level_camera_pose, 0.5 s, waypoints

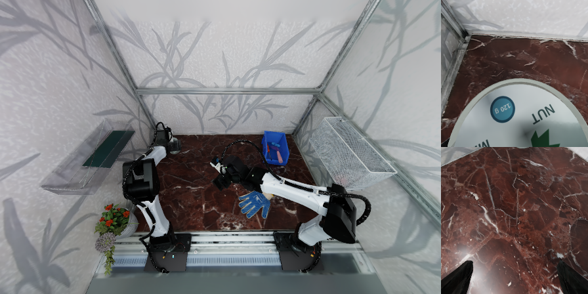R -9 619 320, -58 70 42, 59 0 81, 93. L -324 681 581, -10 70 71, 99 1 13, 79. Camera 789, 0 77 64, 100 0 0
R498655330442570542559500581093 L419670395490570571599501513079

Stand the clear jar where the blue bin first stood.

R498655330443570542559500581093 L410676402486572568598500520074
